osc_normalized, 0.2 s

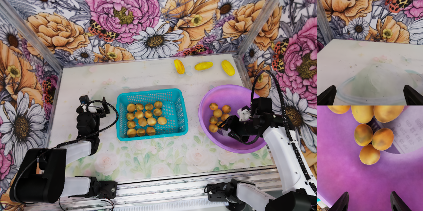R 253 -282 121, 19 35 -92, -49 -78 -39, 58. L 392 339 116, 95 22 -23, 23 -97 1, 93. Camera 45 4 822, 42 2 -91, 2 -100 -1

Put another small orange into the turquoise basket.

[-0.028, -0.047, -0.067, 0.031, 0.013, -0.101, -0.26, 0.000, 0.000, 0.000, 0.000, 0.000, 0.000, -1.00]
